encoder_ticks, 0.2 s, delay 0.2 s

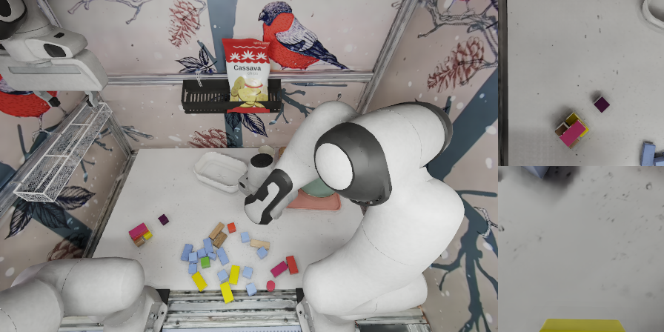R joints 4 9 24 -156 -15 164 -48, 341 -100 83, 0 0 -100, 71 71 0, 24. L joints 2 -34 4 -116 2 80 52, 339 353 578, -3 0 -100, -1 -100 0, 78. Camera -120 -58 881, 65 0 -76, -1 -100 0
2089,2155,2324,277,1879,3912,1498,24,2075,1662,2090,728,2074,2963,2634,78

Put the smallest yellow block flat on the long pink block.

2143,2172,2330,309,1871,3892,1563,18,2075,1662,2090,728,2074,2963,2634,78
